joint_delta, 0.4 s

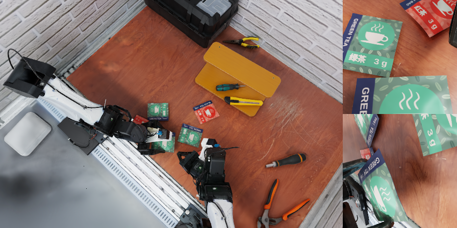R joints 40 63 21 -9 -36 55, 136 -64 79, 2 78 -63, -3 -63 -78, 0. L joints -71 70 20 8 -13 -11, 133 24 61, 44 -60 -66, -81 -59 0, 76. Camera 32 -116 957, 22 20 -96, 66 -75 0

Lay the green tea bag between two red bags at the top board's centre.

R494491521463524468559 L594532598441522518496
